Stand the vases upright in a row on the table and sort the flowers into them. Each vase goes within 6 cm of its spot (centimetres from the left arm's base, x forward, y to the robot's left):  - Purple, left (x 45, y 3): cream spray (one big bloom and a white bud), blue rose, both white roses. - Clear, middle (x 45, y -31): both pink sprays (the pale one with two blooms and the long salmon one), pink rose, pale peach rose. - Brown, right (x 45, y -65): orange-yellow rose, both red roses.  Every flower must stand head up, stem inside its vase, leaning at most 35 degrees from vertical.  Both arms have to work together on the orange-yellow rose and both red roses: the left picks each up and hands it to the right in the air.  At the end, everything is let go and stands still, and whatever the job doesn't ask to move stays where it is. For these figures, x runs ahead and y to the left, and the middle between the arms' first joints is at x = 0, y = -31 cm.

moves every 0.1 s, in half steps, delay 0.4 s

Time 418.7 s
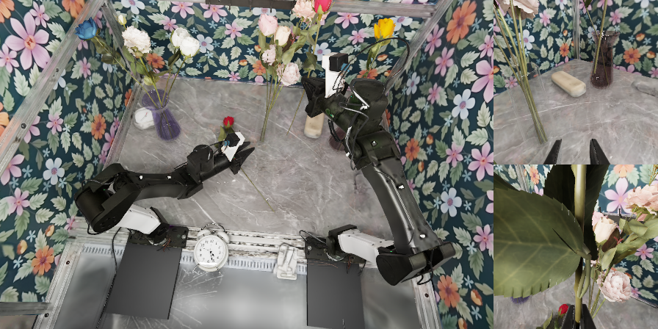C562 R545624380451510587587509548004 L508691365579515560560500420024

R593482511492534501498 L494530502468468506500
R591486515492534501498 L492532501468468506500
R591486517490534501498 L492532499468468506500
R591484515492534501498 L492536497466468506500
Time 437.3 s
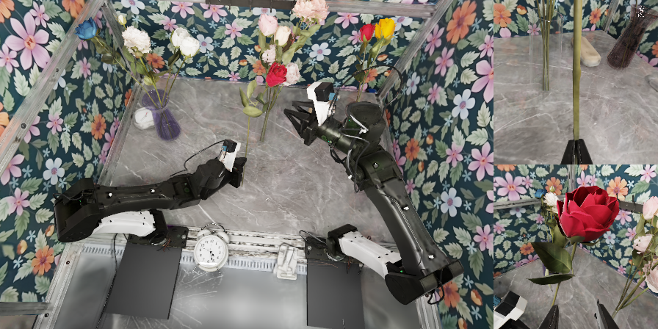C562 R530633361426512566567502574031 L505692360566533568575485435004

L554360530544534475497
L546372527542530477497
L544374529540528477497
L531388510535522479497
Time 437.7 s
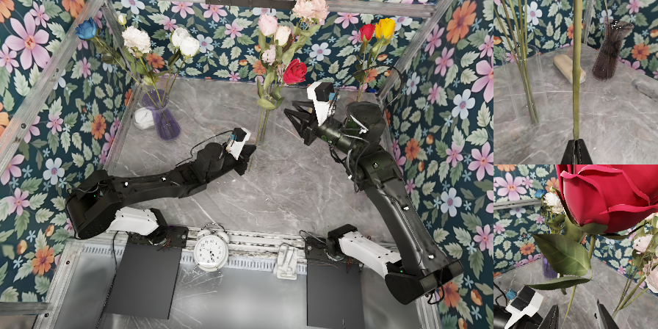C562 R530633361426512566567502574031 L512684365576523561564492424004

L522400496529516480497
L514410493527512480497
L510416495523508480497
L508416497523506480497
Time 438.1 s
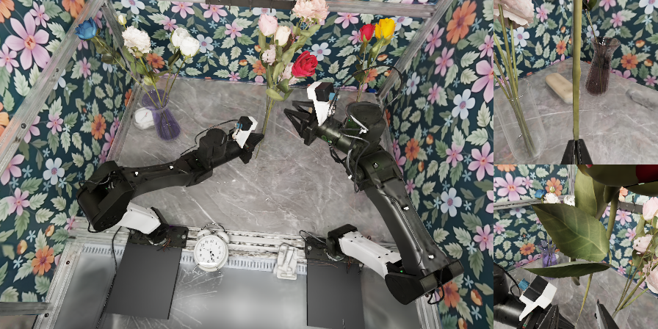C562 R530633361426512566567502574031 L517678371582517554556497417004

L508418497521506480497
L506424500521504480497
L502440500515502485497
L498460500509500489497
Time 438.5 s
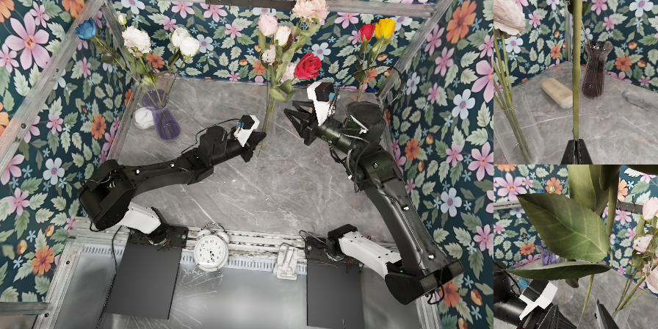C562 R530633361426512566567502574031 L518677370584515552553498415004

L496476500506500494497
L496486498
L498492498
hold
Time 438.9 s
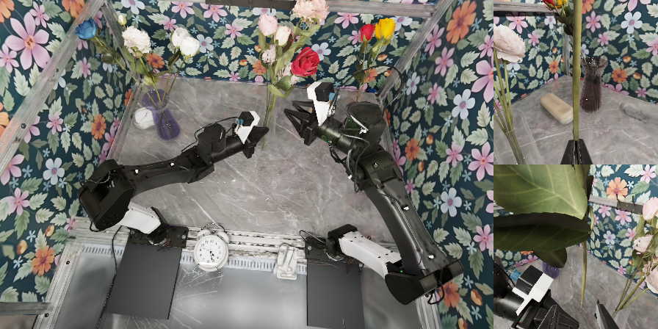C562 R530633361426512566567502574031 L520669370586506551551501414004

hold
L500504500
L500504500
L500504500
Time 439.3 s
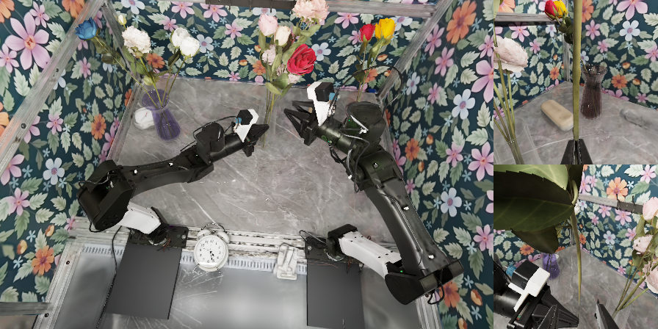C562 R530633361426512566567502574031 L519667370586503551551502414004

L500504500
L500506500
L500506500
L500504500
L500504500
L500504500
L500504500
L500504500
R494506506502500502500 L500504500
R491512513 L500504500
R476524528502500506500
R465542541
R465550541496500504500
R469540542494502504500
R472526534496504504500
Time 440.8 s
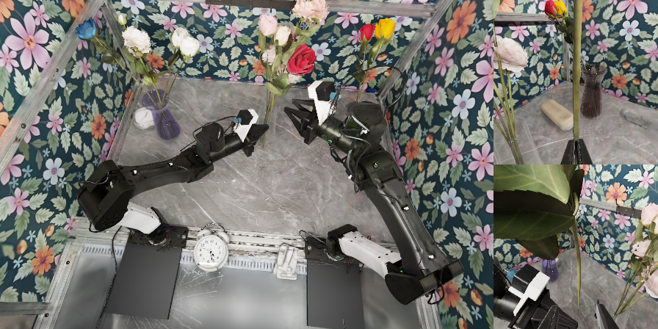C562 R530631362425507566566500575031 L519667370586503551551502414004

R474518532
R476520530
R482518525
R485512519
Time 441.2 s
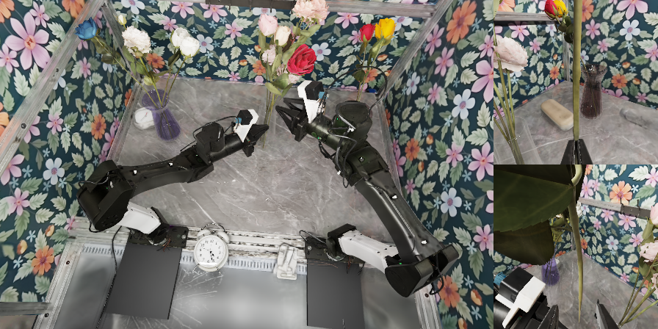C562 R524635367424507565565501576031 L519667370586503551551502414004

R487508517
R487506517
R483506519
R485504517
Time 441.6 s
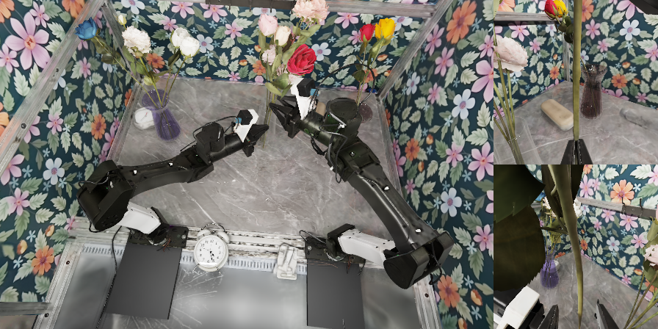C562 R521637370424507565565501576031 L519667370586503551551502414004

R491502513
R495500508
R496500506
R496502504
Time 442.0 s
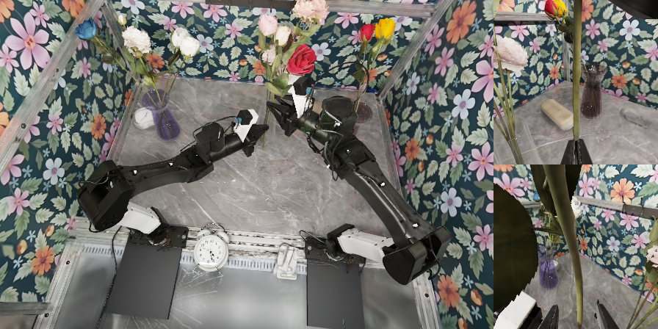C562 R519638372425508565566501576031 L519667370586503551551502414004

R496504504
R496504504
R498504504
hold
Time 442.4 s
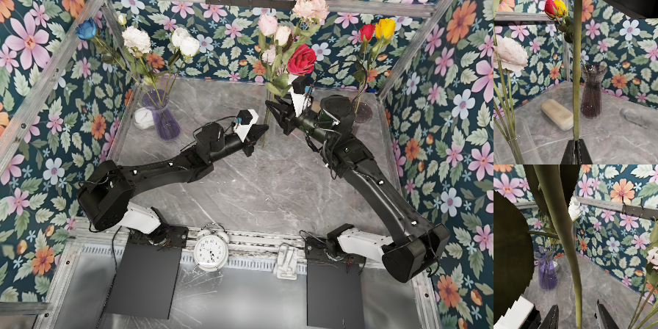C562 R519638372425507566566501575031 L519667370586503551551502414004

hold
hold
hold
R500498500502500500470
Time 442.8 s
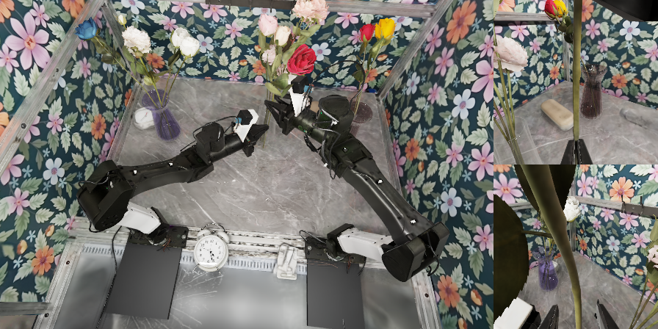C562 R518639373425508566566503575031 L519667370586503551551502414004

R500498500502500500470
R500500500502500500488
hold
hold
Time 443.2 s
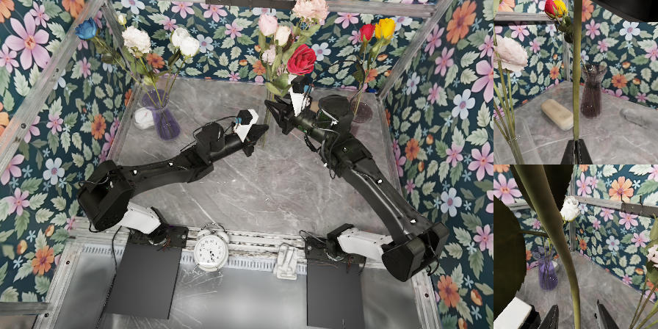C562 R519638373425508566567503575013 L519667370586503551551502414004

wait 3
L500500500500500500527
L500500500500500500527
L500502500500500500519
R500508498
R500510498
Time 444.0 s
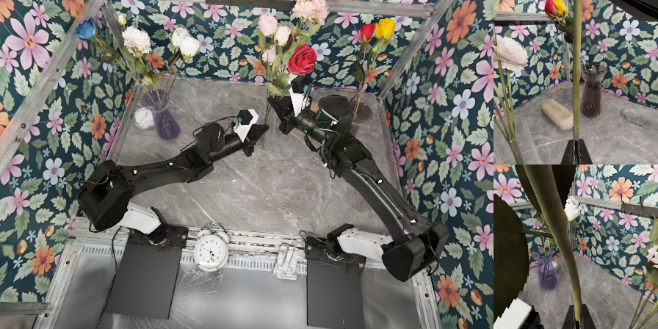C562 R519638373426507566567502575004 L519667370586503551551501414011

R500510498
R514506501496504498498 L485500491
R528500504496510498498 L469500482
R553490508496518496498 L446500468500496500500
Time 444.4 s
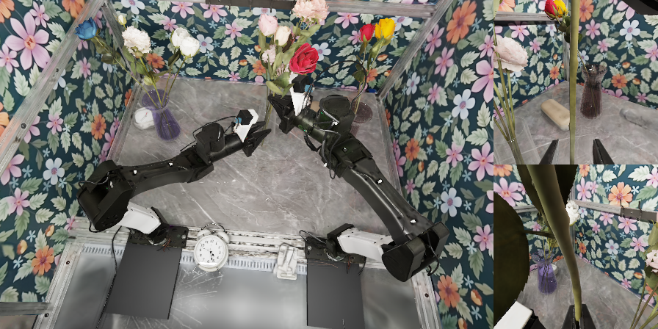C562 R518637373425505566566502575004 L519667370586503551551501414029

R573480509496526496498 L429498463498492502500
R587470512498530496498 L423504463496488504500
R591460509500532496498 L422512472492480507500
R593456509500532496498 L422524480491472509500
R595458509500534494498 L423532484487468511500
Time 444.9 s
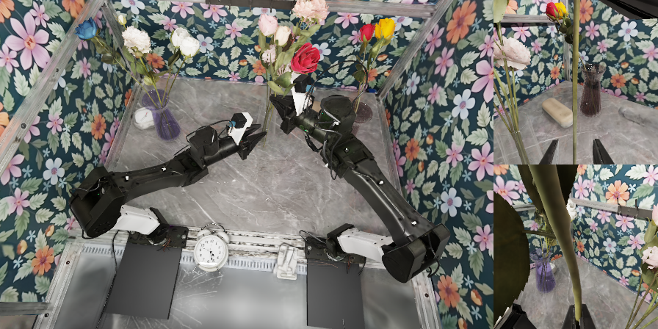C562 R523637374429507570570502571004 L513666365586501552552502414029

R597462511498534494498 L439534490487470511500
R597464509498534494498 L455536493487476511500
R595466509497534492498 L466540500487480511500
R595466507497534492498 L478542504487484511500
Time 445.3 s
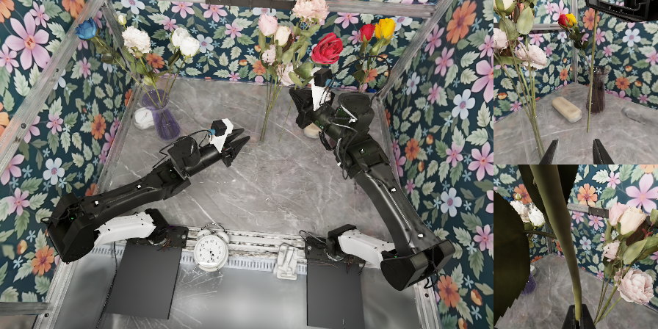C562 R536631376442507581581502558004 L500662359580500560560502420029

R595464505499534492498 L488534505491490509500
R595466505497534492498 L496526504493494509500
R593468507497532492498 L498524504492496507500
R593470509495532492498 L500522504494498506500
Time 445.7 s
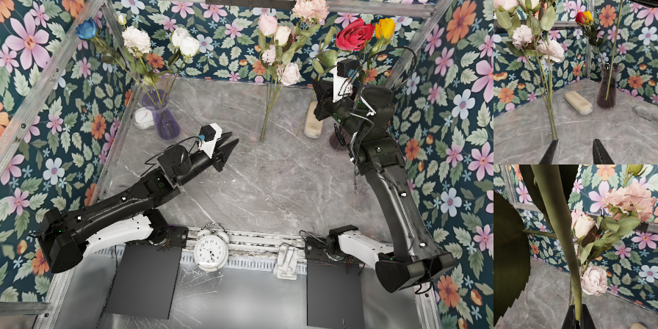C562 R550626379457509590590500543004 L493664357574502568568501426029

R593474513495532492498 L500518502494498504500
R591478513493532492498 L502514502
R591478511494534494498 L502512502
R591474509496534494498 L502508502
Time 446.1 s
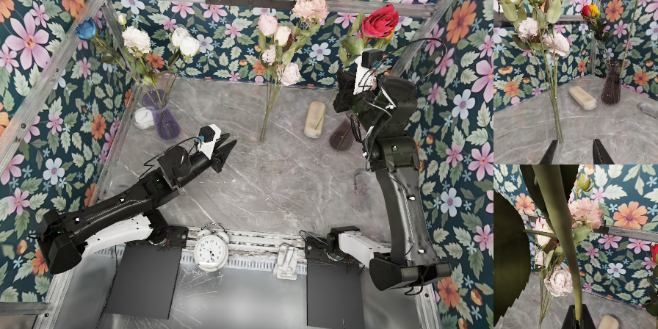C562 R565619381474508596596498527004 L493665358572505569569501428029

R593474509496534494498 L502504500
R595474511496534494498
R591476511496532494498
R584486526494528494498
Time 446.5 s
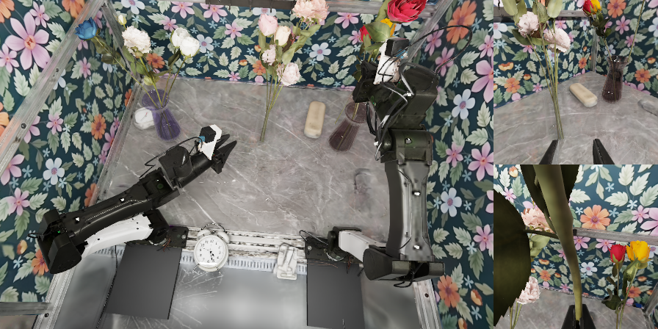C562 R579614383491509599599496510004 L493667358572507570570501428029

R575496537494524494498
R557504534494518494498
R539514535496512496498
R526510532500508496498
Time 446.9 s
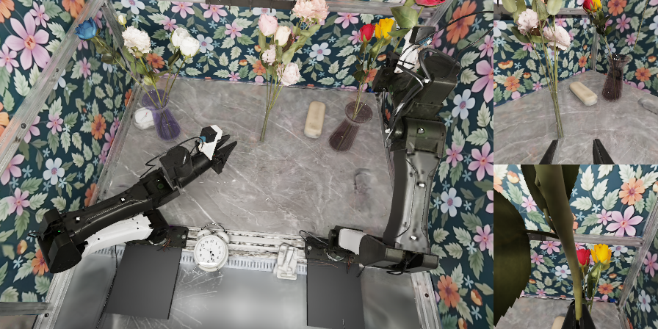C562 R594609387509509599600494492004 L493667358571508570570501428029

R520502531502506496498
R518500531504504496498
R516500527
R514496521504502496498
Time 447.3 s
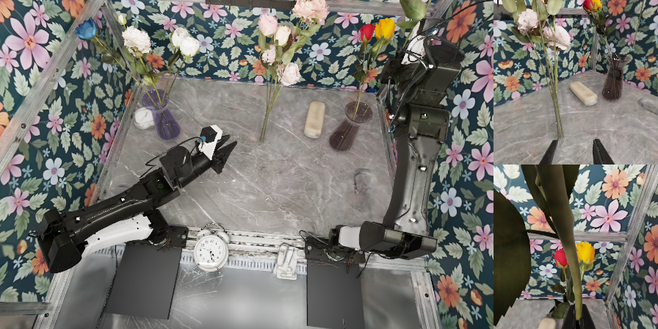C562 R599613393514513598599494487004 L493667358572508569570501428029

R511496517504502496498
R511498519
R511500519
R512502521
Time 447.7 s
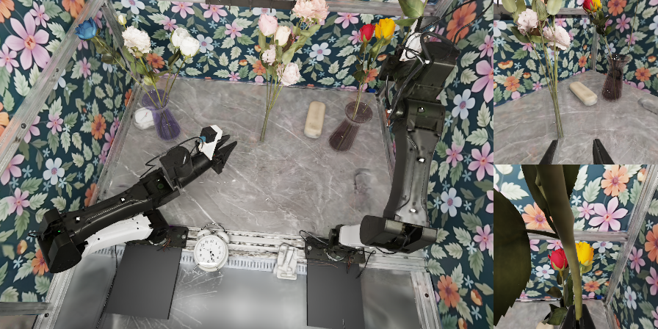C562 R600614397514513598599494486004 L493667358572508569570501428029

R511500515
R511498511
R508496505
R508496505
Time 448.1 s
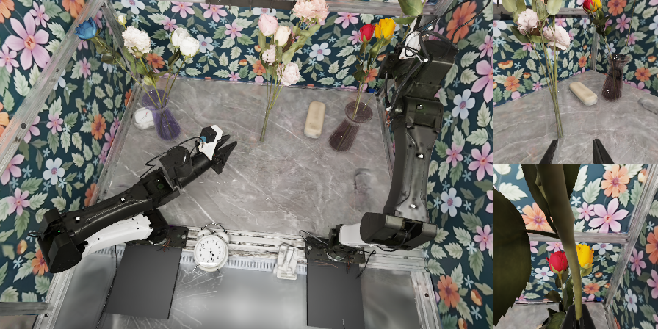C562 R600615399515512598599493486004 L493667358572508569570501428029

R508496505
R508498503
R506498504
R506496502
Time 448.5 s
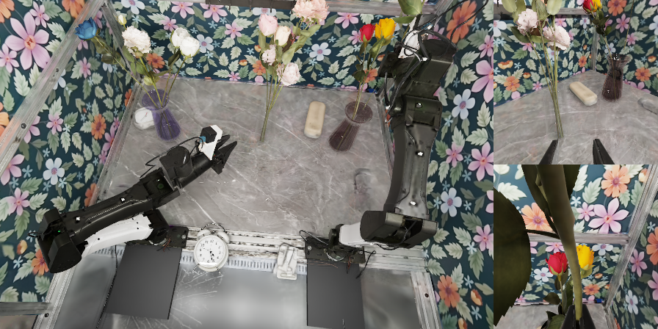C562 R601615400515512598599493486004 L493667358572508569570501428029

R506496500
R504496500
R504496498
R500496498
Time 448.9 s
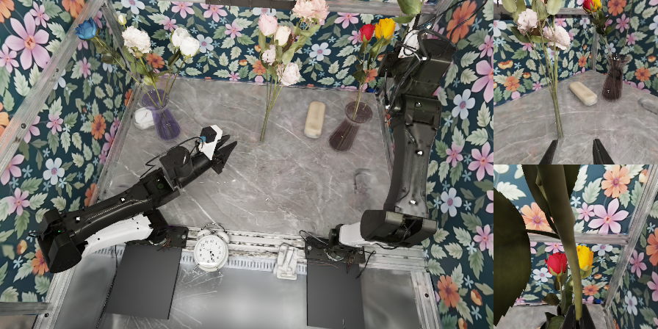C562 R601615401515511598599492486004 L493667358572508569570501428029

R500496498
R500496498
R500496498
R500496498
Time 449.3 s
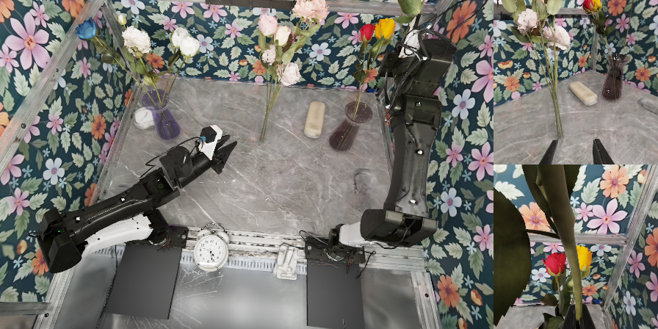C562 R602615401516511598599492485004 L493667358572508569570501428029

R498496498
R498496498
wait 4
R500510502
R498520506502500502498
R501550512
R501582514498500504498
R501570510
R500560506
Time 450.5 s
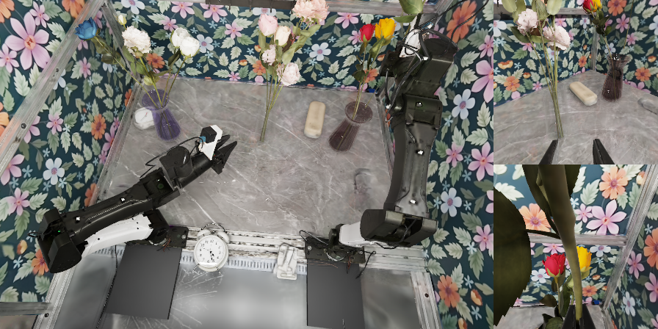C562 R602615401516510598599492485004 L493667358572508569570501428029

R500552504506500504498
R500564502504500506498
R503574508501500508498
R505576512501500508498
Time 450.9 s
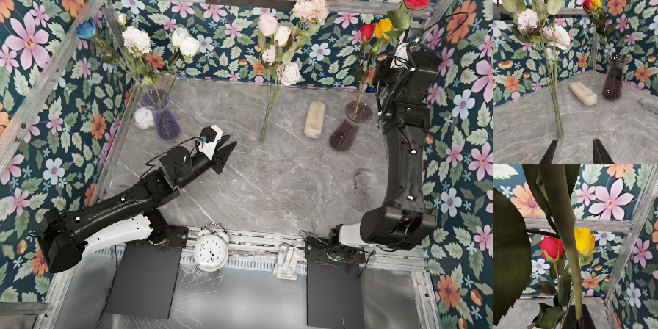C562 R603628404516515598599492485004 L493667358572508569570501428029

R507578514499500508498
R505558510501500508498
R503564512499498508498
R503580514495498508498
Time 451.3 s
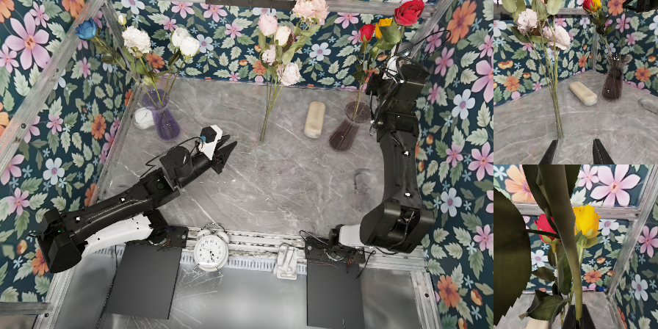C562 R603641406516517597599494485004 L493667358572508569570501428029

R505604518491498511498
R501592516489498511498
R497592512491496511498
R496580506493496511498
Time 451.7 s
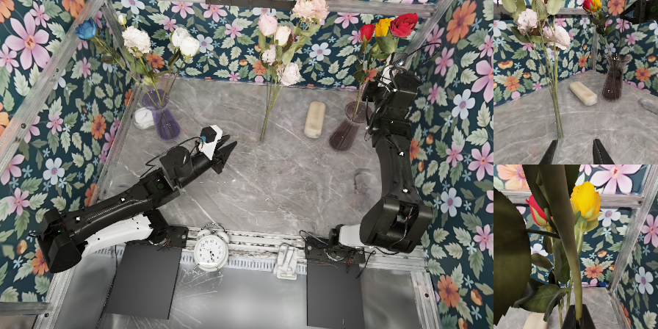C562 R605650407517517597599495484004 L493667358572508569570501428029

R496582502495496510498
R496576502493498509498
R494568500495498508498
R492556499496498506498
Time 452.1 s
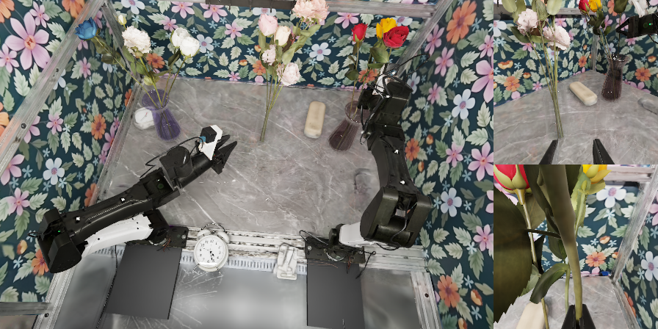C562 R605660409516522596599497484004 L493667358572508569570501428029

R492552497496498506498
R492550497496496506498
R492548497496496506498
R492546497496496506498
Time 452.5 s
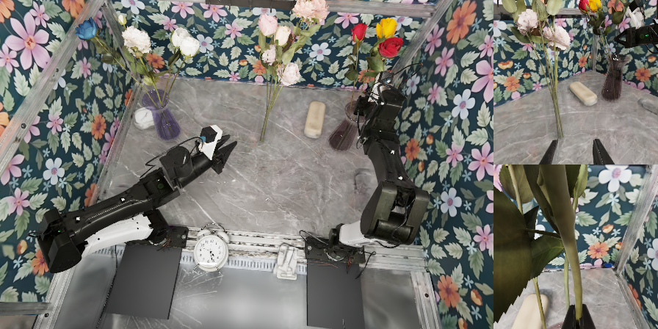C562 R605669409516524596599499484004 L493667358572508569570500428029

R492546497494498504498
R492546495494498504498
R490544495494498504498
R490540495494498504498
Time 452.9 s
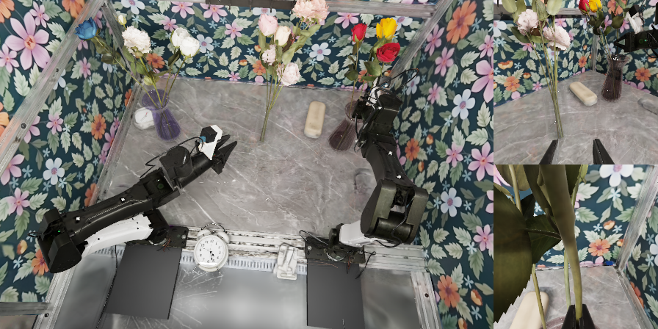C562 R605672409515524596599500485004 L493667358572508569570500428029

R492534497494498504498
R492530497496498504498
R492532497494498504498
R492534495494498504498
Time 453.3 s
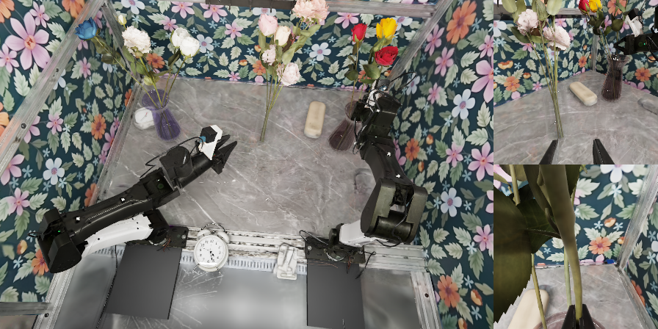C562 R605674408515524596599500485004 L493667358572508569570500428029

R494530496494498504498
R496518498
R498506500
R498504498
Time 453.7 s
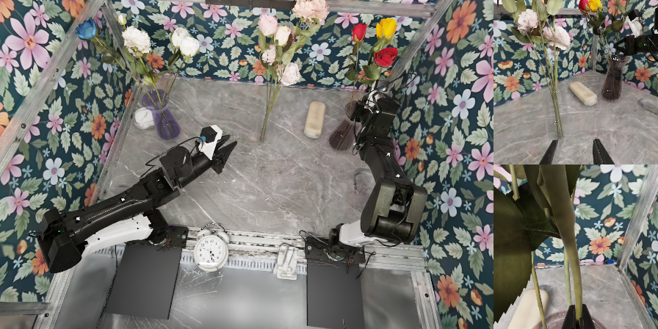C562 R605676408515525596599500485004 L493667358572508569570500428029

R498504498
R498504498
R498504498
R498504498
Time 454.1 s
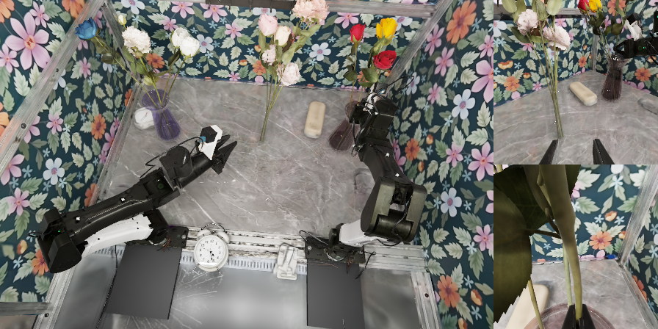C562 R605677408515526595599501484004 L493667358572508569570500428029

R498504498
R498504498
R498504498
R498504498
R498504498
R498504498
R498504498
R500504498
R500504498
R500504498
R500504500
R500504500
R500504500
R500504498
R500506498498500502528
R502508498498500502528
R499504486498500500520
R498484478
R493466452508502495500
R487456431510502495500
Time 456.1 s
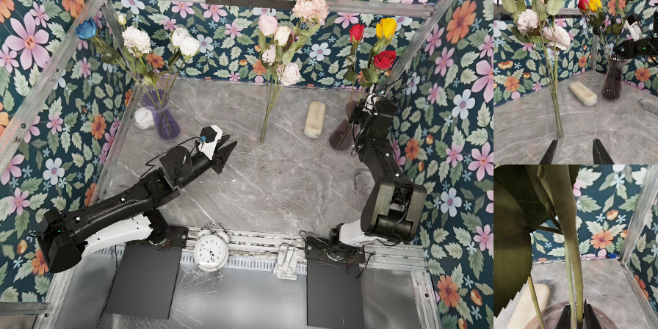C562 R604680407513529595599502486029 L493667358572508569570500428029

R489452435512502495500
R485442437514502495500
R483442437514502495500
R479446433512502495500
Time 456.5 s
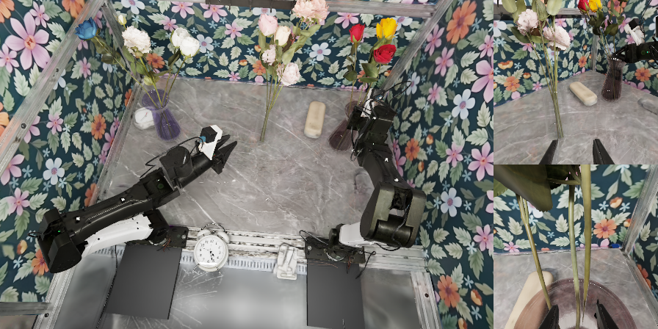C562 R602682400512531594599503486031 L493667358572508569570500428029

R479446429514504495500
R473448428516504495500
R473456428514504495500
R489466453512506497500
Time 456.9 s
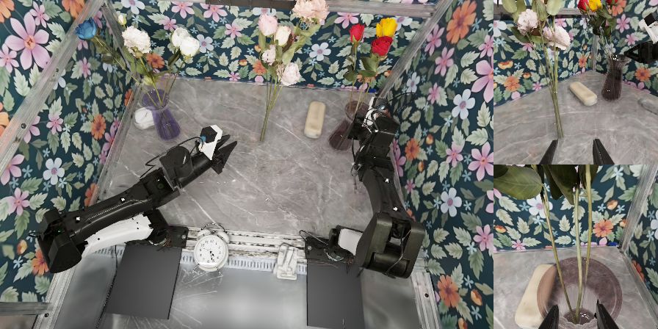C562 R599676389512527595599502486031 L493667358572508569570500428029

R495470462512508497500
R496478466512508497500
R491476463512508495500
R495466464516508495500
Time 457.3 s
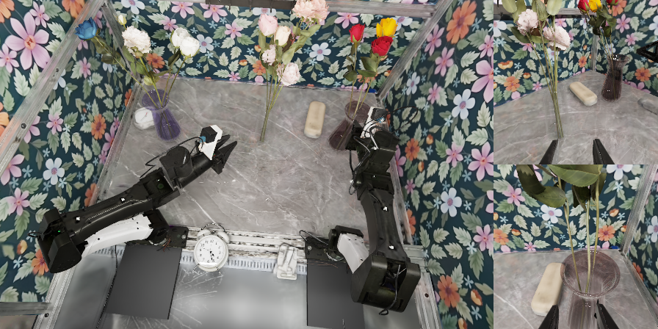C562 R593670377510521597599502489031 L493667358572508569570500428029

R500464472516510495500
R504472478512510495500
R503474484510508495500
R505472486512508497500
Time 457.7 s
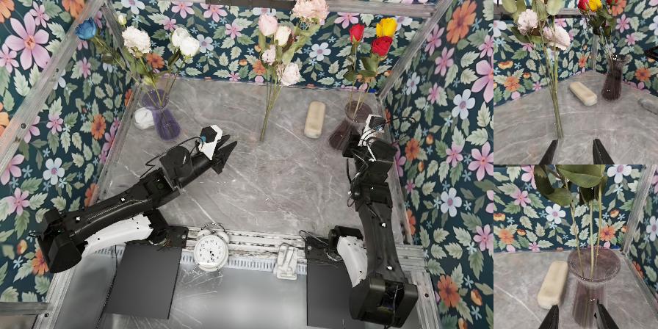C562 R590669371510518598599502490031 L493667358572508569570500428029

R503472486512508497500
R503472484512508497500
R505470486512508497500
R509472491512508497500
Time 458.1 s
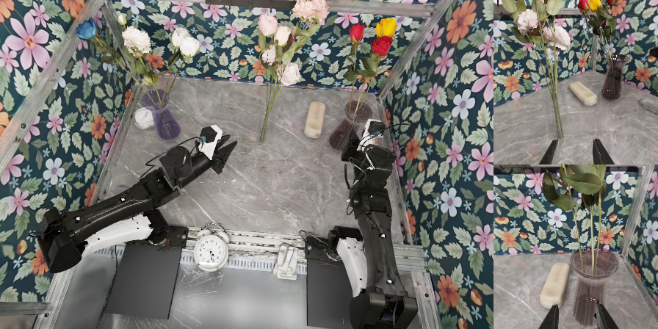C562 R589669368511516598599502489031 L493667358572508569570500428029

R510474495510508497500
R510476499510508497500
R510474499510508497500
R510474499510508497500
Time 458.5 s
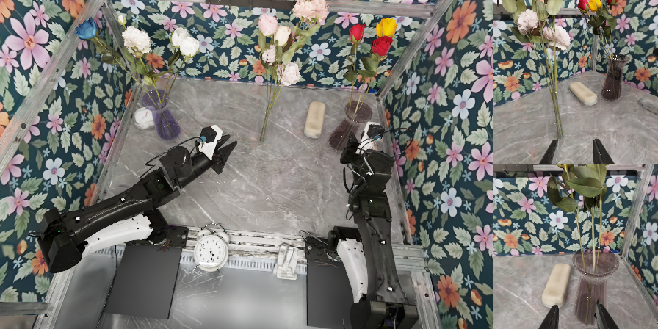C562 R588668366511514598599502489031 L493667358572508569570500428029

R510472499510508497500
R508472499510506497500
R506472500510504497500
R502474500510502497500
